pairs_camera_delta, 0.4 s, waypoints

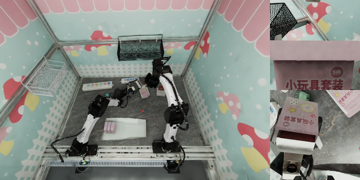R 82 -42 849, -43 29 85, 73 66 15, 27. L 27 -52 964, 84 -53 -8, 54 83 13, 65. Camera 922, -2 -60 -80

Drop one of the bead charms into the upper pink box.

R: position x=-20 y=-15 z=+1 rotation rx=-4.5 ry=-3.9 rz=+8.7 grip=-3 | L: position x=+0 y=+0 z=+0 grip=-4
